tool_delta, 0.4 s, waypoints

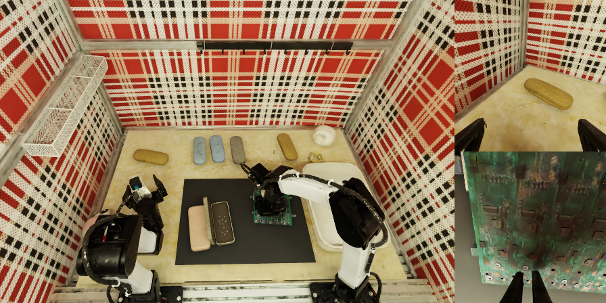R 165 862 401, 1 100 -1, 100 -1 7, 8. L -299 758 470, -42 7 90, 90 -8 43, 92. Camera 895, 1 77 64, 100 -1 0

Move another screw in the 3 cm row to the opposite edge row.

R501496507500501500501 L500500500
